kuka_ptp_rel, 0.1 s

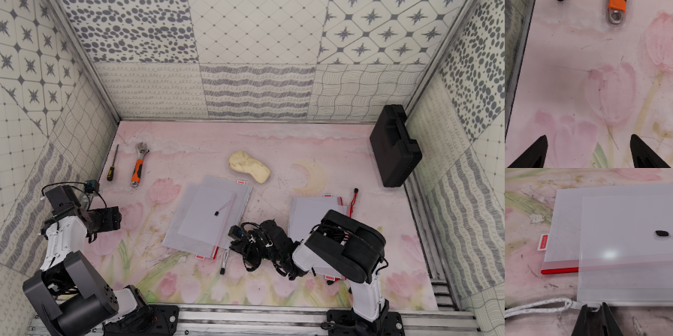R joints 54 112 33 48 -17 -11, 211 62 13, 24 83 -51, 96 -29 -1, 11. L joints 37 75 44 -32 12 24, 259 451 91, 48 7 -87, 17 -99 1, 74. Camera -122 -17 946, 56 3 -83, 3 -100 -1

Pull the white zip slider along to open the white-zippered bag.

R: PTP_REL {A1 0.07, A2 -1.13, A3 -0.03, A4 -0.74, A5 0.14, A6 0.33}
R: GRIP(5.9)
